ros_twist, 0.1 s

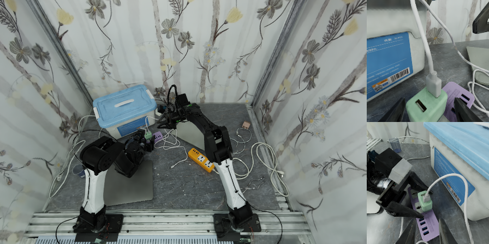R 461 64 138, -10 89 -45, 99 11 0, 29. L 442 136 54, 95 -24 -18, -25 -97 -1, 62. Camera -127 -68 887, 63 0 -78, 0 -100 0

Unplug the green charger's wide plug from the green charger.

right_twist: {linear: {x: -0.002, y: -0.002, z: 0.007}, angular: {x: 0.01, y: -0.02, z: -0.01}}
right_gripper: {position: 0.029}
left_twist: {linear: {x: 0.000, y: 0.000, z: 0.000}, angular: {x: 0.00, y: 0.00, z: 0.00}}
left_gripper: {position: 0.063}
